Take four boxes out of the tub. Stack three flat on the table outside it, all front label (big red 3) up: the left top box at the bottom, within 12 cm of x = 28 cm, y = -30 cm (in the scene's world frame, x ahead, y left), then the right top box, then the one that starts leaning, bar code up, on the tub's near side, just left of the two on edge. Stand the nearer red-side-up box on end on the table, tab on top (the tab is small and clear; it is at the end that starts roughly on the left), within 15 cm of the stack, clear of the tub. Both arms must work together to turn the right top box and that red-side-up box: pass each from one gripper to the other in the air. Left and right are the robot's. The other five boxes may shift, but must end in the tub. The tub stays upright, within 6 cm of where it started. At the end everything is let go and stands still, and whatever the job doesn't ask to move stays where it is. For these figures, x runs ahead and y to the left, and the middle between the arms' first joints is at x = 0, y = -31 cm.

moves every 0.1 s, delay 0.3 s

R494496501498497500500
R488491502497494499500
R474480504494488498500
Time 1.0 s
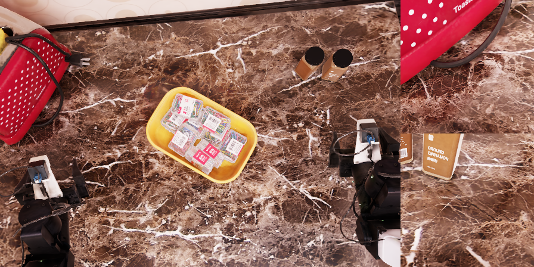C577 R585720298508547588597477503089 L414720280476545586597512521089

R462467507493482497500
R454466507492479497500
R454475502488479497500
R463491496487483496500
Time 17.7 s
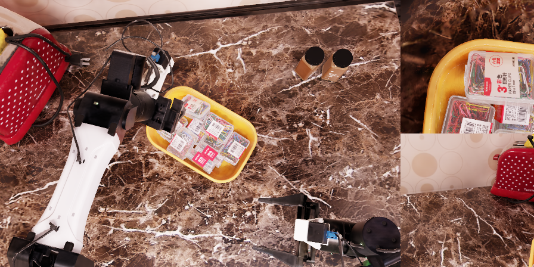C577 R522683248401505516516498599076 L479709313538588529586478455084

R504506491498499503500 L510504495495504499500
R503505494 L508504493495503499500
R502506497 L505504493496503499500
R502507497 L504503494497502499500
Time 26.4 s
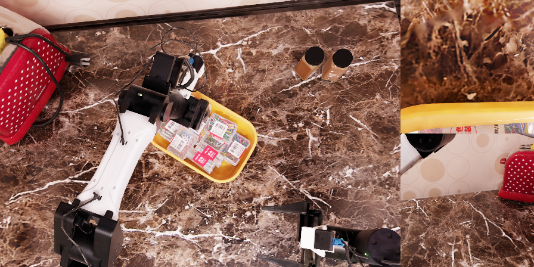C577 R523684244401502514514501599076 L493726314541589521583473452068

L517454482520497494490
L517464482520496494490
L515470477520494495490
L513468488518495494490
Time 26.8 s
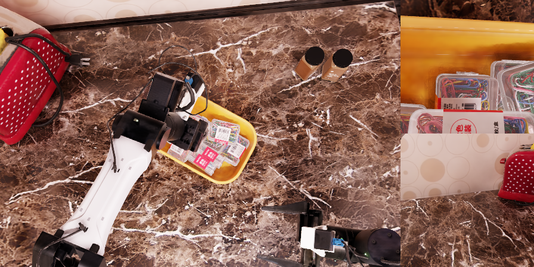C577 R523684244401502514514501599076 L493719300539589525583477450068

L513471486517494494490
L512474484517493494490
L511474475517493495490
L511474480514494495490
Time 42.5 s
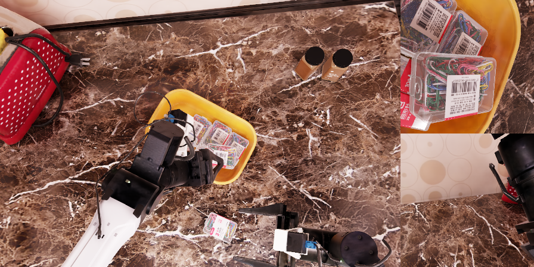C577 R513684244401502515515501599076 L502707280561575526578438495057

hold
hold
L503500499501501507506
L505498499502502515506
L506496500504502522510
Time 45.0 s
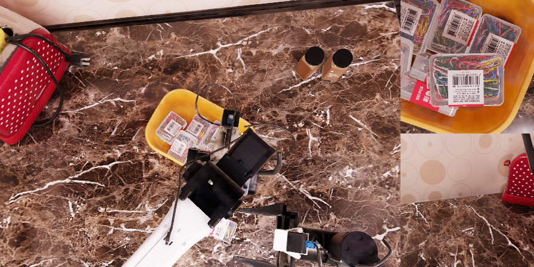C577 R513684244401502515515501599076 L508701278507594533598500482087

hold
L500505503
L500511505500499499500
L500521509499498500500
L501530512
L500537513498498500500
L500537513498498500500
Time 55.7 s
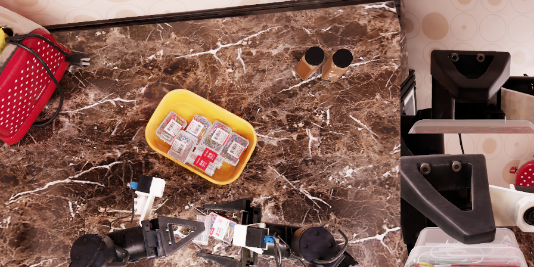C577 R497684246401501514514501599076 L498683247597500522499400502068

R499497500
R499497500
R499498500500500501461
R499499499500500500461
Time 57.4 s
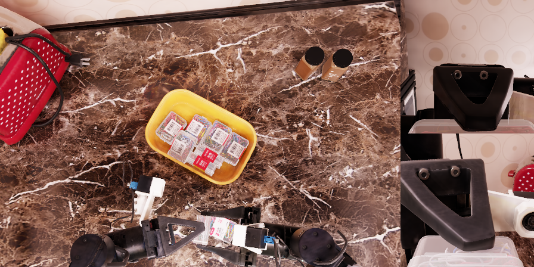C577 R497683246401499514514500599049 L498683247597500522499400502082

hold
R507501499500500498490 L492500498
R515502498499501497490 L484500496
R518505498498501491490 L480503502501499506500
R519510497496502485490 L480507505502500511500
R516519497494502479490 L487513510502501517500
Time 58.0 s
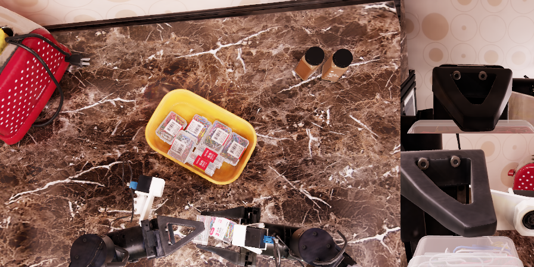C577 R497683245401500515515501599049 L497683248597500524499400502082

R513524498492502475490 L492516516502501521500
R513528500492503473490 L495522517501502525500
R515532500491503472490 L494528517500502527500
R516533499491503471490 L492535519498501529500
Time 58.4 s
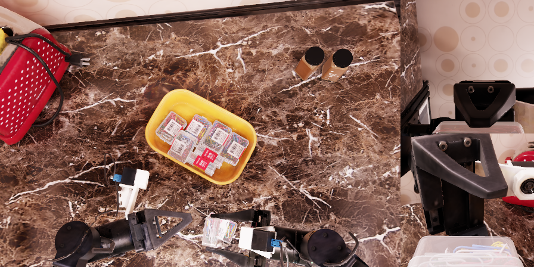C577 R501682244402512516516502599049 L492682253596509526511401495082

R516532497491503471490 L491539518497501530500
R517529496492503472490 L490538517497502530500
R517529495492503472490 L489535515498504530500
R516531494492502472490 L489534513498505530496
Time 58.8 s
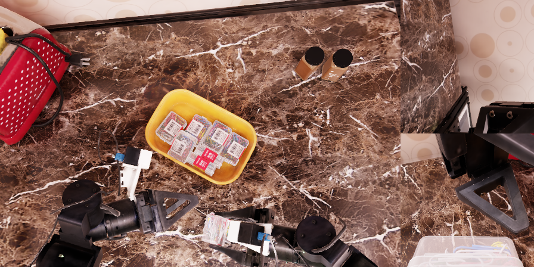C577 R504688246410540519523505597049 L492685263590534526538408489082

R516531494492502472490 L490533511498506530500
R517530493492502472490 L490533510498507530495
R517527493492502472490 L490532508498509530500
R517526493492502473490 L490531507497509529500
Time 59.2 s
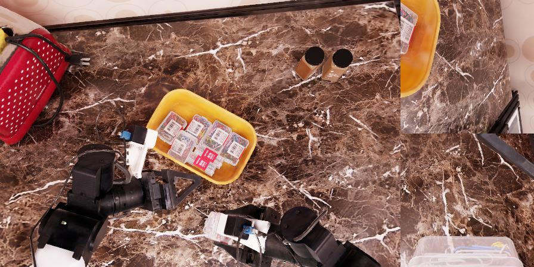C577 R506692246421559518527506596049 L490690272581553526558420485079

R518526493492502473490 L489530507497510529500
R519526493492502473490 L489529506496510529495
R519525493492502473490 L488529505496511529495
R519525493492503473490 L488528504496511529495
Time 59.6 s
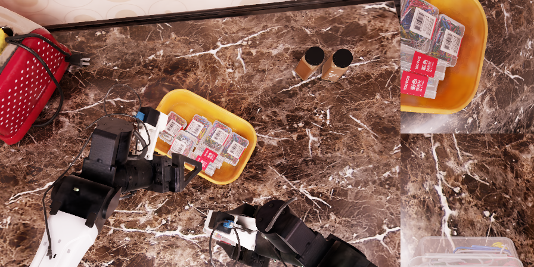C577 R509699246441579515531505595049 L489696280564574522577441476076

R519524492492503473490 L487528503495511529500
R520524491491503473490 L486527502494511529500
R520522491491504474490 L486526501494511528500
R519516492493503480490 L486522495493508522500
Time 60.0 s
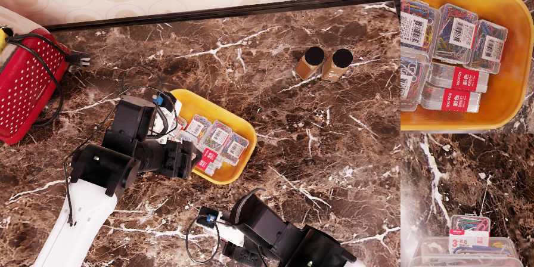C577 R510705245462592511534503594049 L488701287546587519586462466071

R519514491493503482490 L486520492493508520494
R518512491494502483490 L487518492493507518494
R515512492494502484490 L489516495494506517500
R515512491494502485490 L490517493493506515500
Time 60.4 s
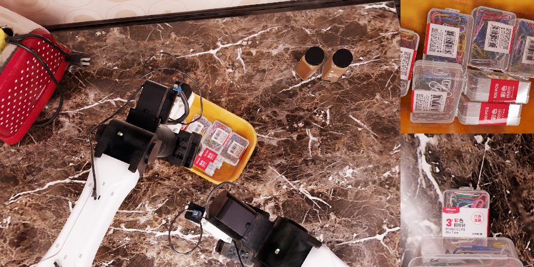C577 R512709245479597507537502593049 L487705290530594516589479459067

R516511491494502485490 L490516492493505515500
R516510492494502485490 L491515493493505514500
R515510492493502485490 L491515493493505514500
R515508491494501487490 L492514491493504512500
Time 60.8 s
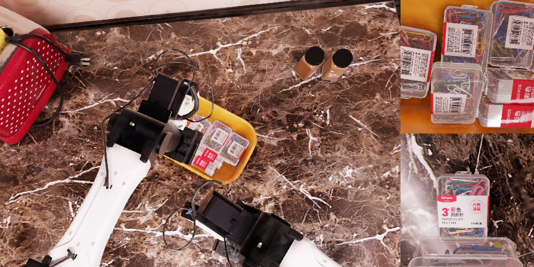C577 R512712245489599504539500592049 L486707293520597514588489454066

R515505491495501490490 L492512488493503509500
R515502490496500492490 L492510486493502507500
R513501492496500494490 L493509487494501505500
R512500492496500494490 L495508488494500504500
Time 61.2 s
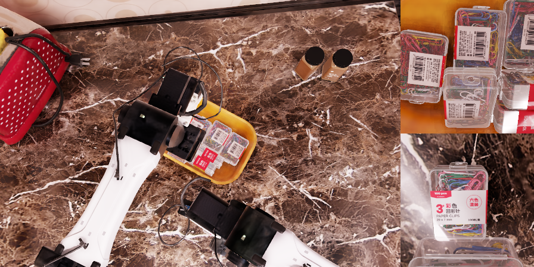C577 R513714245497600502540499592049 L486709294513598513587495450066

R511500492496500495490 L495508489494500504500
R510501493497500495490 L496508490495500504500
R508502495497500496490 L497507493496500503500
R505502496498500498490 L499504496
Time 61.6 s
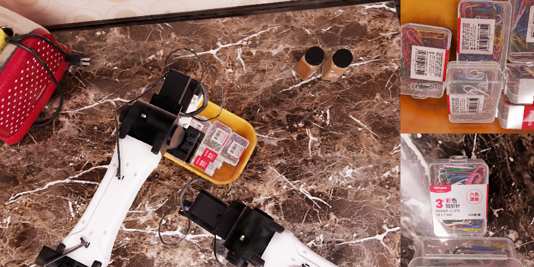C577 R514714244498600501540499591049 L485709293511599511587496450066

R502501498 L499502498
hold
hold
hold
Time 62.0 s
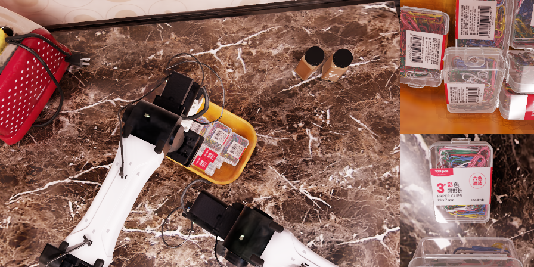C577 R516714243502600499540500591049 L484711291509599508586496450066

R497505501 L502505504
R493509502 L504511507499500499500
R488515504500499500490 L506520512498501500500
R483520506 L508524516498501499500
R479521507501498501490 L506524514
R477519508502498503490 L505520510499501499500
R482511507502499503490 L503510507
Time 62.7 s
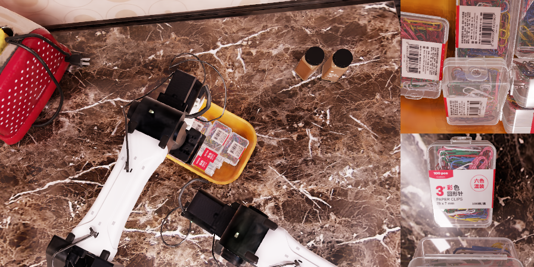C577 R515719243505600497540501592049 L486717294508599506586496450066

R485510506502499504490 L504507507
R488510505502499503490 L503506506502501497500
R490510504502499503490 L503506506502501498500
R492512503 L502509504
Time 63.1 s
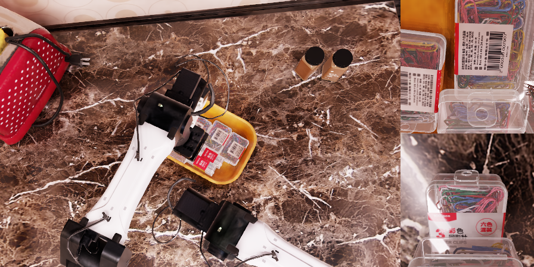C577 R511724244504600498539500592049 L486723295506600503586496450066

R495512502 L502510503
R497513500 L501512502
R499512499 L500511501
R499511499 L500511501
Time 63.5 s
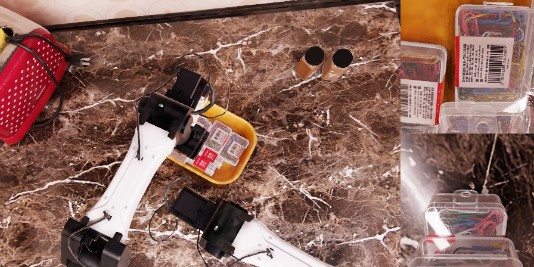C577 R508727246502600499539500592049 L487724296507600505586496449066

R499510499 L501512502
R500510499 L500512502
R500509499 L500509501
R500507499 L500507501
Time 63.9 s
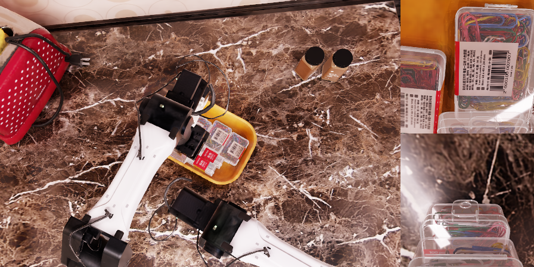C577 R508729246502600499539500592049 L487726296507600505586496449066

R500505499 L500505501
R500505499 L500504501
R501505499 L500504501
R501504499 L500504500
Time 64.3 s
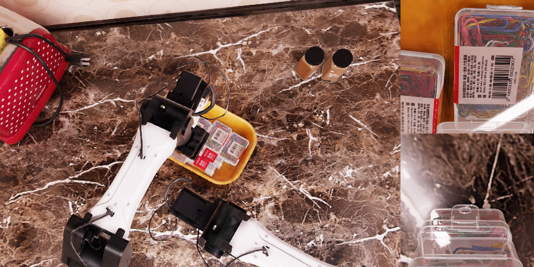C577 R508730246502600499539500592049 L487728296507600505586496449066

R501503499500500499518 L501503500499500499472
R501503499500500499518 L501502499499500499472
R500502499500500499513 L501501499500500499485
L500501500500500500489
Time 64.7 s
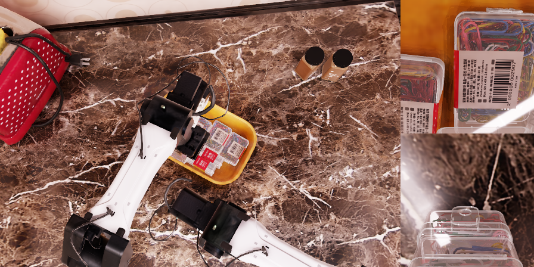C577 R508730246502600499539500592052 L487728296508600505586496449052

L500501500500500500489
L499500500500500500489
L499501500
L500500500
